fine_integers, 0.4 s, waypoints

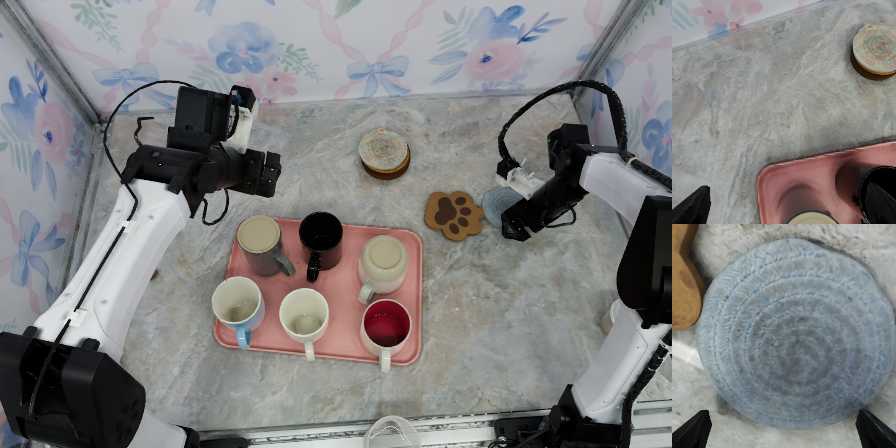R 398 -351 20, 11 8 -99, 51 -86 -1, 93. L 437 176 222, 59 -21 -78, -34 -94 0, 93. Camera -1 58 834, 46 -3 -89, -7 -100 0
39818,-35075,2049,-29780,-8234,-1963,9251,43699,17649,22167,28197,-4980,9852,9320

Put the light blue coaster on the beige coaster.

39839,-35652,1019,-29943,-8136,-1731,9320,43667,17649,22165,28186,-4957,9878,9320
